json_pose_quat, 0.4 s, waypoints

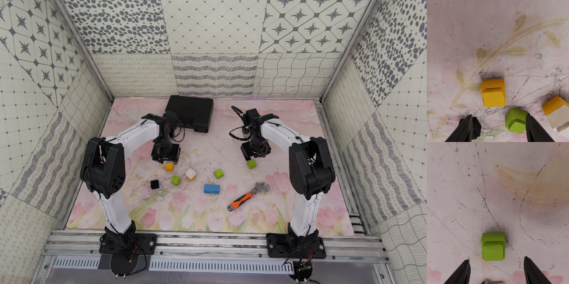R 343 -173 59, 6 2 -100, 34 -94 1, 58. L 314 186 62, -3 1 -100, -6 -100 -1, 57. Camera -160 -33 898, 57 3 -82, 2 -100 -2
{"right": {"position": [0.343, -0.173, 0.059], "rotation": [0.002, -0.985, -0.170, -0.033], "gripper": 0.058}, "left": {"position": [0.314, 0.186, 0.062], "rotation": [0.006, -0.999, 0.032, 0.017], "gripper": 0.057}}

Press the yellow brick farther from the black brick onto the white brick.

{"right": {"position": [0.333, -0.172, 0.052], "rotation": [-0.003, -0.983, -0.186, 0.004]}, "left": {"position": [0.316, 0.193, 0.054], "rotation": [0.001, -1.000, -0.018, 0.008], "gripper": 0.058}}
